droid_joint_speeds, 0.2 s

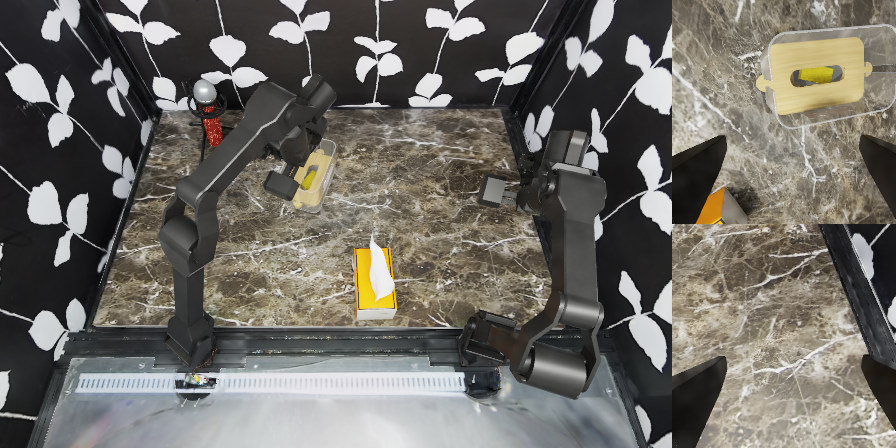R joints -17 66 65 -59 0 0, 266 -386 199, 48 -14 -87, -29 -96 0, 86. L joints -37 115 123 -86 -10 -103, 350 76 213, 28 0 -96, 88 -39 25, 85. Camera -152 -13 859, 49 1 -87, 0 -100 -1

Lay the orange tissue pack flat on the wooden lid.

[0.00, 0.00, 0.00, 0.00, 0.00, 0.00, 0.00, -0.09, -0.03, -0.07, 0.04, -0.04, 0.03, 0.00]
